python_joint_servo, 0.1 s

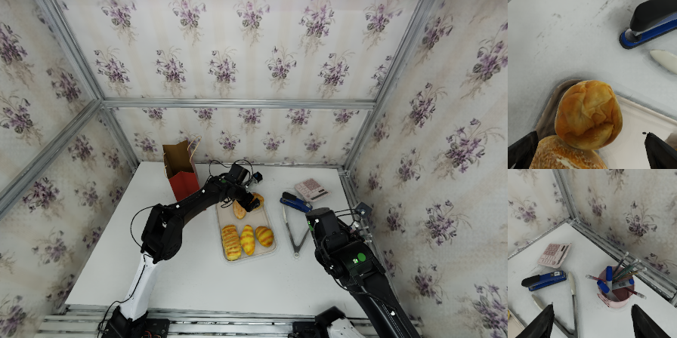R joints 23 53 63 -62 50 53, 236 -336 288, 69 -53 -50, -67 -72 -15, 69. L joints -35 136 118 -36 12 15, 479 -57 79, 35 -47 -81, -79 -61 1, 93. Camera -87 -67 873, 68 0 -73, 1 -100 1
right.servo_j([0.398, 0.933, 1.105, -1.075, 0.874, 0.930])
right.gripper.move(0.069)
left.servo_j([-0.603, 2.378, 2.055, -0.633, 0.213, 0.265])
left.gripper.move(0.093)

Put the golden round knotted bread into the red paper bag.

right.servo_j([0.374, 0.940, 1.066, -1.079, 0.930, 0.865])
right.gripper.move(0.070)
left.servo_j([-0.602, 2.380, 2.047, -0.623, 0.221, 0.272])
left.gripper.move(0.094)
